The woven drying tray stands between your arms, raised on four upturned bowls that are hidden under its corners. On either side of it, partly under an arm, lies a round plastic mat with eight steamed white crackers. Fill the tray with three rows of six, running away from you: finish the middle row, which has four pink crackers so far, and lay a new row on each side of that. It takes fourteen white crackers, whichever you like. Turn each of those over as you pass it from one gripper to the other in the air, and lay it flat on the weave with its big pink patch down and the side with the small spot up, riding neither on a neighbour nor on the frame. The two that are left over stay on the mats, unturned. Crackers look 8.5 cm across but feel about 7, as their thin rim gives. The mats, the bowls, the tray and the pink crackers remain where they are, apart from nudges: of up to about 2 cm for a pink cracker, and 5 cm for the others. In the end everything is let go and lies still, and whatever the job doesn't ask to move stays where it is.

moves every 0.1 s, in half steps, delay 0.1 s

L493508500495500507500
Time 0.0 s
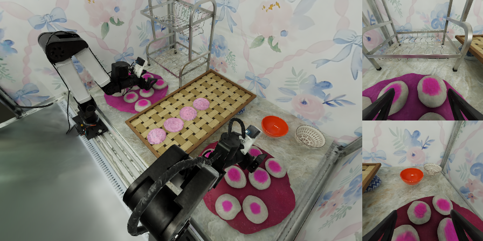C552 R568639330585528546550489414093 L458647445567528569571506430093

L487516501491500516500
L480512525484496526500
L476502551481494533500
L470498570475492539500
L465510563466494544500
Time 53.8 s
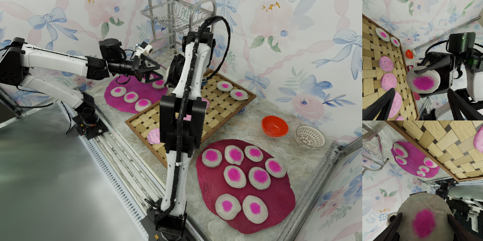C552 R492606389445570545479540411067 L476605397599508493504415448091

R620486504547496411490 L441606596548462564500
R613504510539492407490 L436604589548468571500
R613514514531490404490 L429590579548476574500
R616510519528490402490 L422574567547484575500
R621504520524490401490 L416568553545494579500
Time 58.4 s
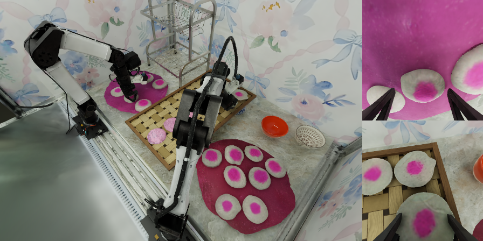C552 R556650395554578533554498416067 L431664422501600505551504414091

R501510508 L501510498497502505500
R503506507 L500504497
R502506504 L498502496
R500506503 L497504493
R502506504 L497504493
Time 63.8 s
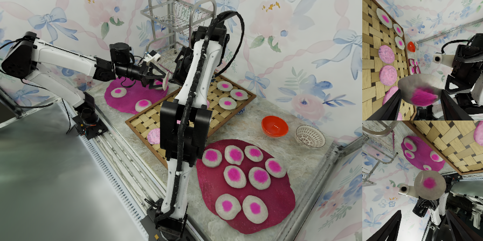C552 R493596385437560549472541413078 L485611390597513479505407464065

R483486493500496507500 L496430495507502473490
R486488492499496504500 L497436498509500474490
R489490495 L497446498508500479490
R495492497 L500462500506500485490
R498496499 L503476500504500491490
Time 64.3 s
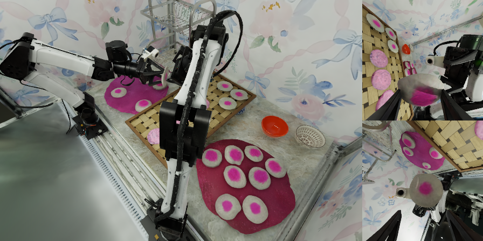C552 R491594384435559548472540413078 L484604390598504479495408461066

L503488500
L502492501
L502496501
R500504503
R500504503
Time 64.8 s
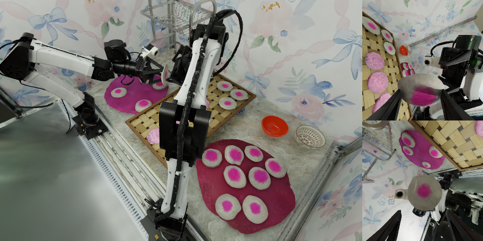C552 R490594384434559547472540412078 L484603389598502478493408460066

hold
hold
hold
hold
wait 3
R492514511496500499514
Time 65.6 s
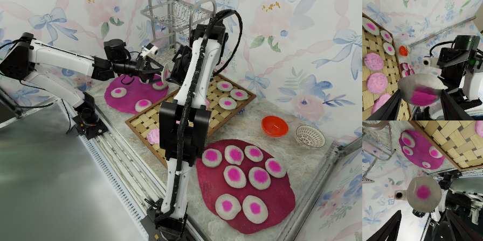C552 R490594384434559547472540413078 L484602389598502478493409460066

R480526520493498500514
R470540528490496497508
R468546531490494497500
R477536525492496497500
R484526518495498497500
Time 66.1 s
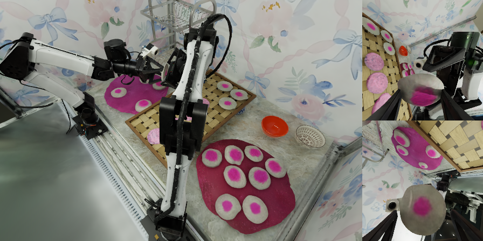C552 R484602389431561540477534409092 L484602389598502478493409460066

R495514511
R500504507
R504500505
R506500502
R504502501
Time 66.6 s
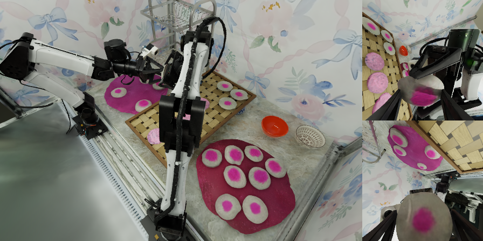C552 R482604390431561539478533408092 L484602389598502478493409460066

R504502501
R506502499
R504502498
hold
hold
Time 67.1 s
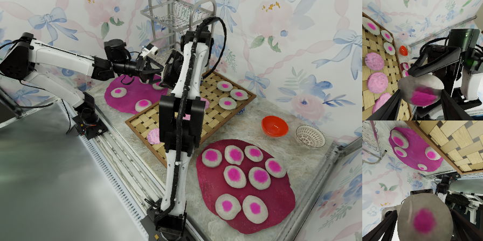C552 R483604390432562540477534409092 L484602389598502478493409460066

hold
hold
R500498497499498502462
R500498497499498502462
R500498497499500502480
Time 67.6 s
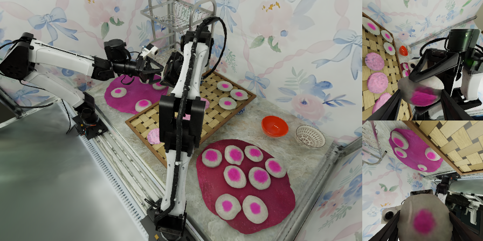C552 R483604390433563539477533408067 L484602390598502479494409460066

R500496500499500502488
R500496500499500502489
R500496500499498502489
hold
L498504499
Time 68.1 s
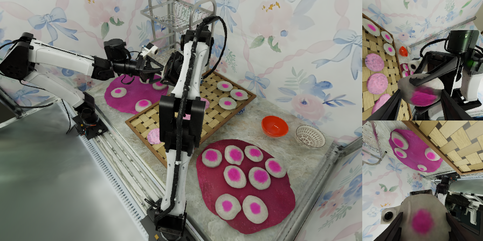C552 R483604390433563539477533408065 L484602390598502479493409460066

L500504497
L498504499
L498504499
L500504497
L500504497
L500504497
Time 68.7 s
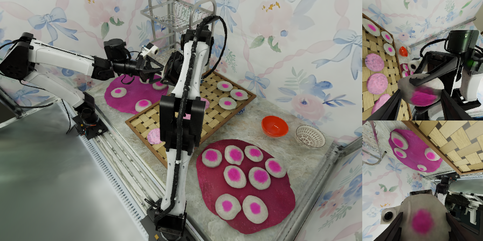C552 R483604390432563539478533408065 L484602390598502480494408460066

L500504497
L500504497
L500504497
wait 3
R504496498503502500490 L493500500500500500527
R510494500504504498490 L489498502501500498527
R550486499519508477490 L463520542510480507518
R586474500534512453490 L440542585518460513500
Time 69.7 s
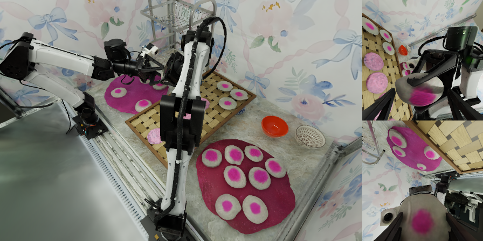C552 R483605390431562538478532408065 L483603389597502477492410458091

R607476495542512434490 L427558622526444526500
R609474492547510421490 L431572638529438535500
R595484491544504414490 L433582639528438547500
R591496496540502410490 L428592635526440556500
R590506501534500408490 L419586624526446563500
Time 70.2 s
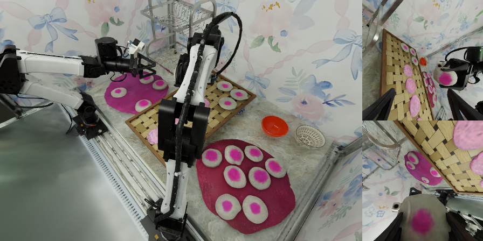C552 R498606387455572552490554417065 L470613412597521511523421443091

R592508499530500406490 L413574615528452567500
R590504498529500405490 L403562601527460569500
R587498496527498404490 L396562588524464573500
R587494496524498401490 L386570571517470579500
R588492494521498402490 L380572557512476583500
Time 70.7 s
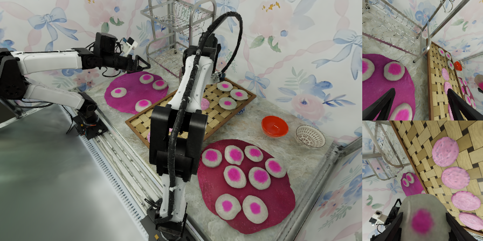C552 R508615384487581557521559422065 L454624430578551536562449440091

R590496491515500403490 L371572543506482585500
R591496489513502403490 L366570529500488586500
R591498486508502403490 L361568512491492585500
R590496484504504402490 L357566496485496583500
R587502481497504407490 L360566486477498577500
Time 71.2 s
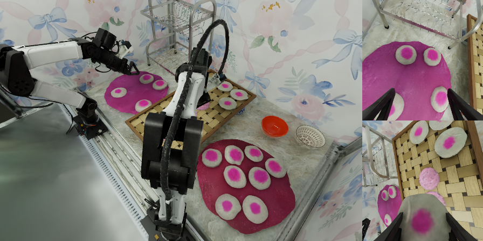C552 R518626380520581555551539424065 L433636436545580539580483442091

R587508478492506411490 L365566479473498572500
R575522475488506430490 L387556483474492553500
R561536473485508445490 L408544488480484538500
R555520485491510461490 L432538488483482527500
R552508496497514470490 L447542482484484523500
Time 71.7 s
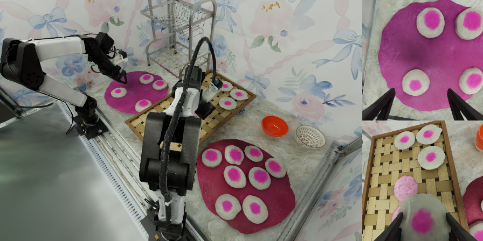C552 R526637375542578547563512423065 L417646434521594527583498444091

R544494500500512476490 L458536480484486518500
R538482498503512478490 L463526483490488515500
R534476497505512479490 L468512490493488513500
R532476496507512480490 L471510492496488512500
R532476496506512482490 L473510490495488514500
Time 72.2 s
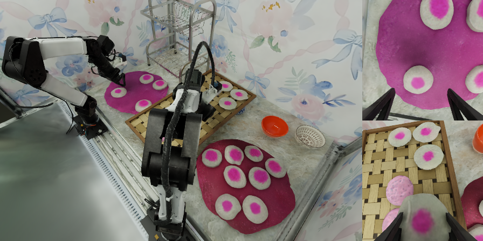C552 R527639375544577545563509423065 L415649433519595523583497444091

R532476496506512482490 L473510490493488513500
R529480494504510483490 L475508490495488511500
R525484493503510485490 L481506492495490507500
R517488493503508490490 L489504495498492503500
R510490493502504494490 L495502497
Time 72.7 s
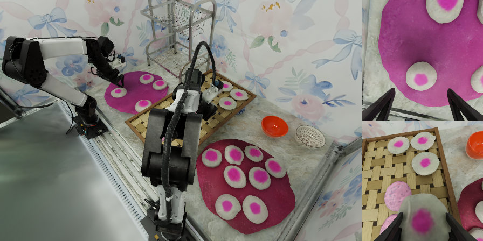C552 R530638375551573545561506421065 L412650432513597522585501447091

R505492496
R502492497
R500492497 L503496502
R498492499 L503496502
R497494500 L503496502
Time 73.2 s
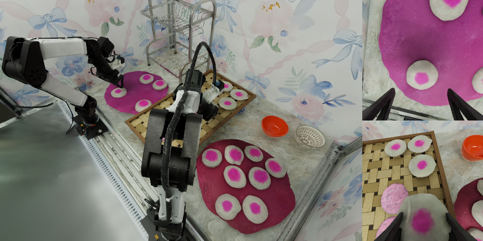C552 R531637375553572545560506420065 L412651432512597522586501449091

L503498502
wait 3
R513508509497504500490 L500512503493500503500
R528514520497506500490 L500524503485500507500
R541528529494510501490 L499542502476500513500
R549546535490510503490 L499548504473500513500
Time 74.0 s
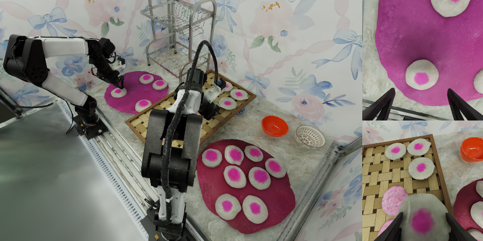C552 R534636376554572544558507419065 L411655431509599514586499449091

R538568530485508504490 L501544508476500513500
R528578523482506504490 L503542512480500510500
R512568514485502504490 L504532515485500507500
R506556509488502503490 L505524513489500505500
R503538507490500503490 L505512513
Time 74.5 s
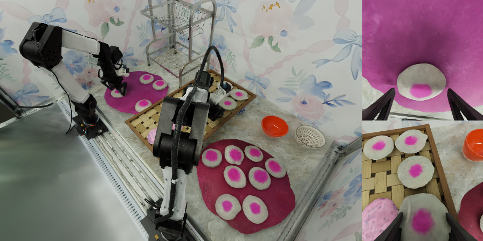C552 R540647379554576536554501416065 L411664430502600498586497449091

R503530507493500503490 L505506513
R504524508 L505502511
R503522507 L503500510
R501520508 L503500507
R501520508 L501500506
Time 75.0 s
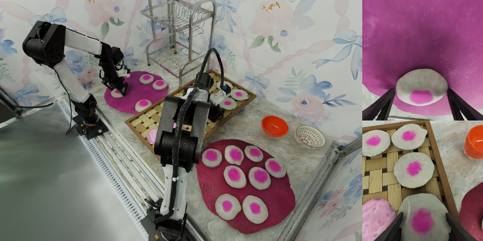C552 R540648379554576535554500416065 L411665431502600498586497449091

R501520508 L501500506
R501520508 L501500506
R499518504 L502498504
R499512502
hold
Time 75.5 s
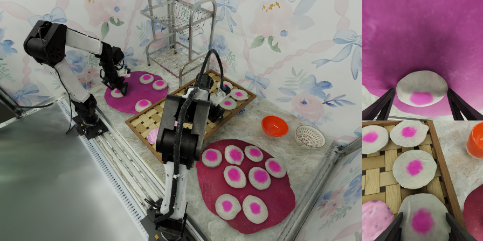C552 R540651380554577534554499416065 L411665432502600498586497449091

hold
hold
hold
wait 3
R498500499500500500514 L498500499499500502462
R500500500500500500513 L498500499499500502462
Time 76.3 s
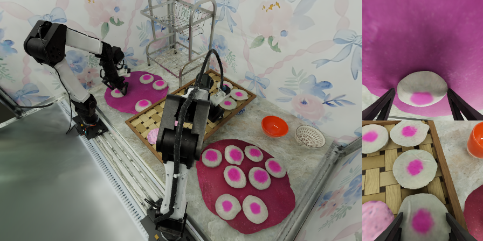C552 R540651380554577534554499416068 L412665432502600498586497449074

R500500500500500500509 L498500499499500502480
L500500497499500502487
L500500497499500502487
L500500497499500502487
R491476499507500505500 L504472501511500495490
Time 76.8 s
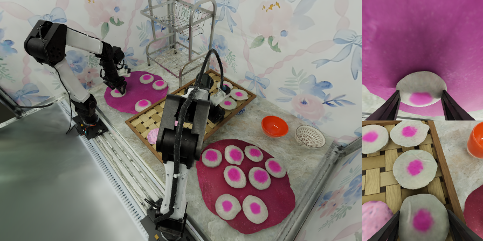C552 R540651380554577534554499416077 L411665432501600498586498449067

R482450497514500508500 L510444503521502491490
R460420494524502525500 L543404523543500474490
R442388488535504540500 L571380541558498460490
R431372490542506552500 L601376548558494446490
R427372495543508560500 L618380548554492435490
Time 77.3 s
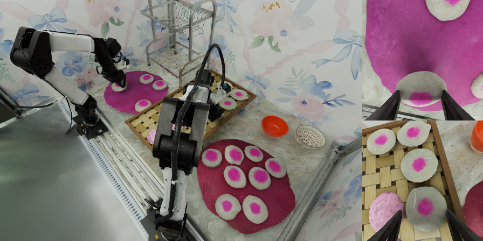C552 R534640379542580542553516417077 L418649435514596522585500448067

R425390495536510567500 L638382544545494424490
R421408490526510573500 L649376540538496416490
R418420488519508577500 L657372528528498409490
R414420486515508579500 L660366516524502404490
R414418483512510580500 L659362498514506402490
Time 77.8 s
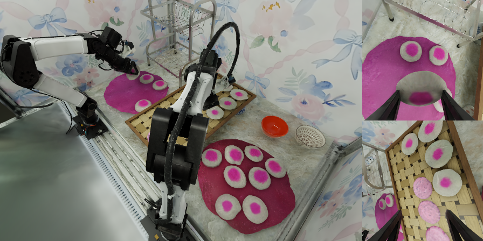C552 R523623381512583555535549420077 L443633438550577539581474448067

R414418483509510580500 L652362483508512400490
R411420483503508581500 L640374460497518404490
R413424484499508580500 L628382441490524407490
R415432488493506581500 L613386421485530411490
R417450490485506583500 L602386408481534413490
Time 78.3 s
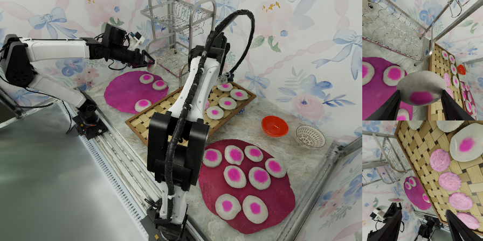C552 R510606381479577561505563422077 L468617430584546530555436446067

R418462491478504583500 L585390391477542419490
R418464488473502582500 L573392380473546424490
R421462493474500577500 L555404368472552433490
R426462494474500575500 L542420358470554442490
R438466500478498558500 L524442370477550457490
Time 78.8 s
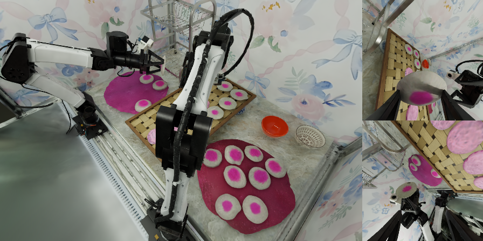C552 R499598383448567554478550416077 L482608407599517500515412455067

R449470503485496546500 L511460385484542467490
R452476502491494530500 L500464414493532473490
R450484498494492518500 L496466433499524477490
R456490496495492514500 L496464460502516480490
R466492496497492510500 L495468477506510482490
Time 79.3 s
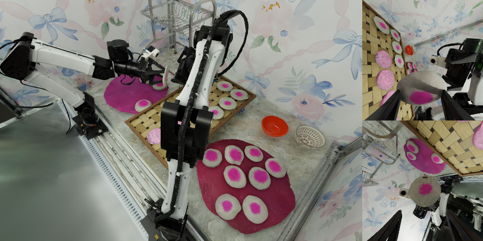C552 R493595384438561550472542414077 L485606391598508480500407463067

R478496497496496509500 L492470487506508482490
R483498496497496508500 L494472488507506483490
R483498496497496508500 L494472488506506485490
R483496496497496508500 L493474490506506485490
R485498497498498506500 L493476490506506485490
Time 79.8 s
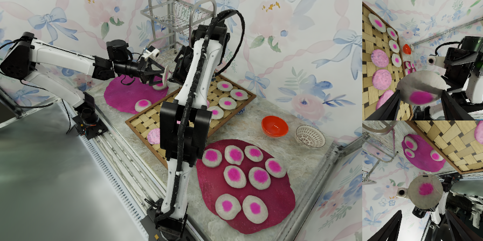C552 R492595384436560549472541413077 L484605390598507479498407463067

R490498497 L493478493505504486490
R494500498 L495478497505502489490
L498482499503500492490
L499488502
L502496501
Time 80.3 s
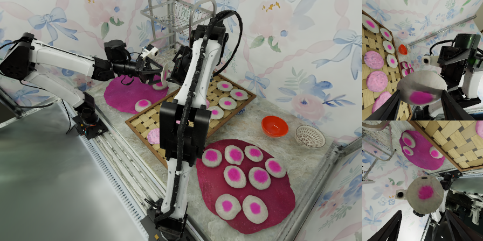C552 R491595384434559547472539412077 L484603389597501477492408461067

hold
R501494498
R501494498
R500494497
R500494497
R500494497
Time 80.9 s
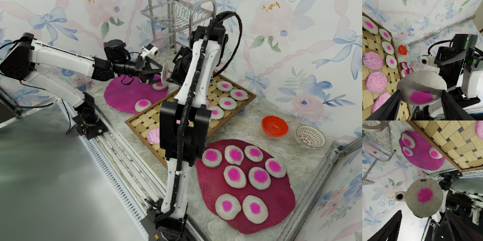C552 R491596384434559547472539412077 L484602389597501477492408461067

R500492497
R500492497
R488502506497496498516
R474510516493490495516
R463526525491486496508
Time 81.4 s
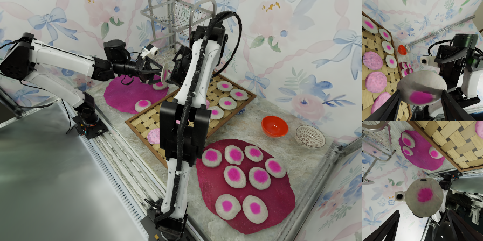C552 R489593384434558547473541413092 L484602389597501477492408461067

R461562534482486497500
R473582527477490498500
R484576523480492498500
R495552514486496495500
R499536512493496495500
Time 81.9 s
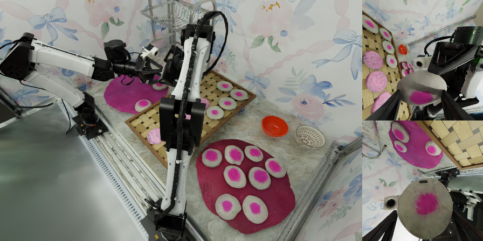C552 R482599389430560538479534408092 L484603389597502477492408461067

R503530510495498494500
R504532508493498495500
R506530509493498495500
R506532509493498495500
R506532509493498495500
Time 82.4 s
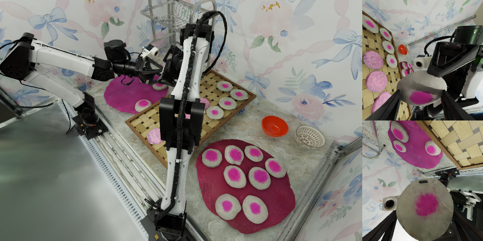C552 R482598389430560538480535408092 L484603389597502477492408461067

R506536509493498495500
R504530508495500497500
R502520504
R502508501
hold
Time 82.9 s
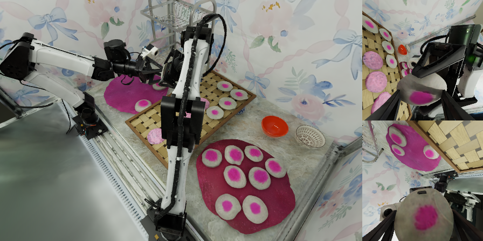C552 R482603390431563536481532407092 L484603389597501477492408461067

hold
hold
hold
R498496499
R500494497
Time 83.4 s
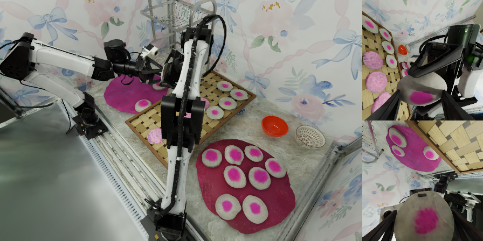C552 R482604390431563536481532407092 L484603389597501477492408461067

R500492497
R498492496
R500490497
R500490497
R500490497500500500462
R500490497500500500462
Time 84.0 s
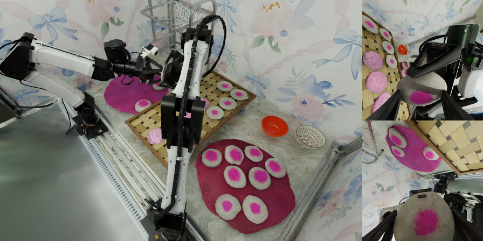C552 R482604390431563536481532407074 L484603389597502477492408461067

R500490497500500500480
R498494499502500501486 L497504500
R497498500500498503487 L497508500
R497498500499498502488 L497508500
L497508500
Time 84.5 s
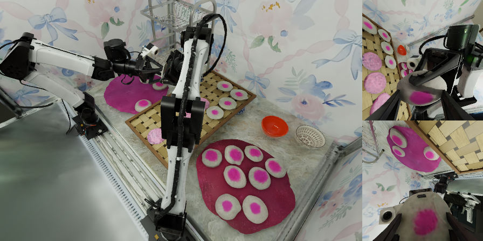C552 R483603390432564537481533408067 L484601389597500477491409460067

L497510500
R497506500 L497514500
R499506502 L498514499
R499506502 L498514499
R497506500 L498514499
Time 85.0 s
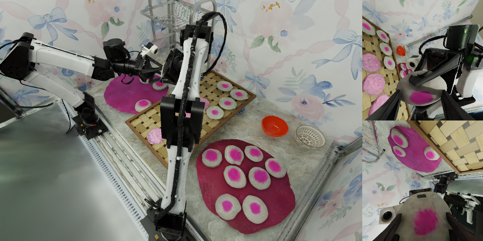C552 R482602390433564537481533408067 L484601389597499477490409460067

R499504502 L500514500
L500510500
L500510500
L500508500
L500506500
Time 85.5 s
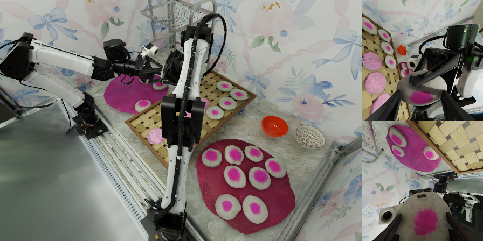C552 R482603390431563536482532407067 L484602389597501477491408461067

L500506500
L500504500
L500504500
L500504500
hold
L500504497
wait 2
L500504500
hold
R507496500504502498490 L495502504502498501526
R515494503506504495490 L489502505504498501526
R549482503523508472490 L464520526524484505518
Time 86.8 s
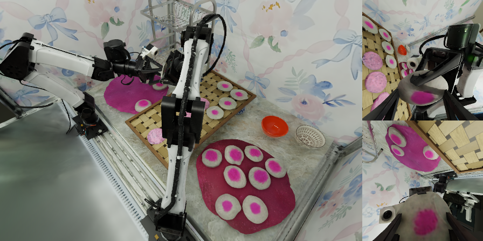C552 R482604390431563535482531407067 L483605389597503477494408462091

R583468505540512447490 L442524547545470503500
R597468498548510426490 L438540559561466511500
R600472495550508413490 L449546564568466519500
R587496496542504407490 L464542558573474525500
R582524499534504404490 L464544553575478529500
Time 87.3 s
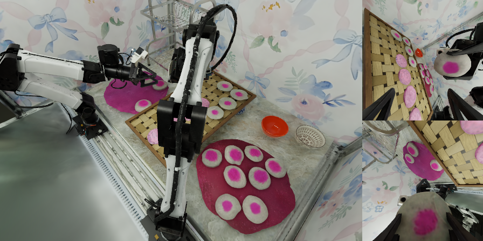C552 R492599387451571551492554416067 L473615397598519495512423437092

R577540499528504402490 L462544546574484534500
R576536497528502402490 L460542545574490538500
R577522491528502399490 L458540541573496542500
R581512489529504398490 L457536540572500544500
R582512482526504398490 L457528536569506544500
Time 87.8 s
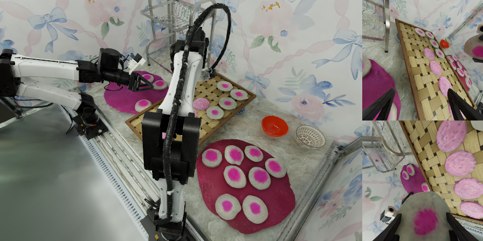C552 R498610381484581556525559423067 L464632402587547511532459415092

R585514477523506399490 L458518534567512543500
R587518471519508398490 L460514533562516544500
R589518465514510397490 L460514528556520545500
R585526457509512401490 L463516525548524547500
R583532449504512405490 L467520523540524548500
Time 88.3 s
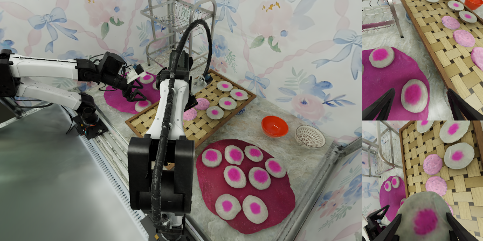C552 R505621371520578560555541428067 L453644405568571519529498404092

R572554444494512422490 L480514520529518535500
R563570442485512438490 L494508518517512524500
R560550461488514455490 L504498518511506513500
R558528477493516465490 L514486518508502503500
R549500493501516471490 L523472519509500494500
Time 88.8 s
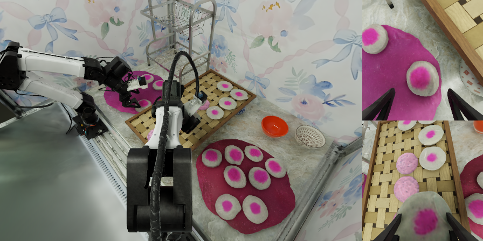C552 R510637360539576551565517426067 L446655405548586517519509402092

R544496497503514475490 L528462520511500488500
R539498494501514478490 L530456519510500485500
R537500492501514478490 L530456519510500485500
R536500491500514480490 L530456519510498485500
R536500491500514480490 L530456519509498484500
